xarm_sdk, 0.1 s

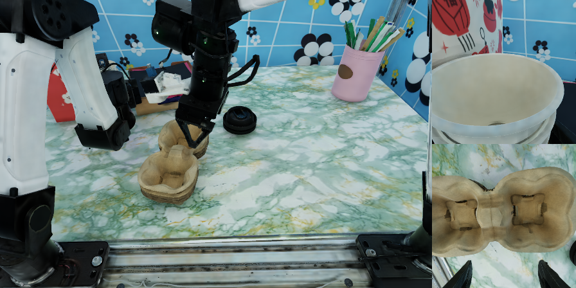R 211 57 120, 4 20 -98, 96 -27 -1, 69. L 451 317 87, 89 45 -4, 45 -89 -1, 94. Camera -183 27 427, 75 0 -66, -2 -100 -1
right.set_servo_cartesian([210.8, 57.0, 119.5, -179.5, -11.5, 74.5])
right.set_gripper_position(621)
left.set_servo_cartesian([451.3, 317.0, 87.3, -170.7, -87.8, 17.5])
left.set_gripper_position(850)

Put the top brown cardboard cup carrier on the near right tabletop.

right.set_servo_cartesian([208.0, 75.3, 115.7, -179.6, -11.0, 77.1])
right.set_gripper_position(631)
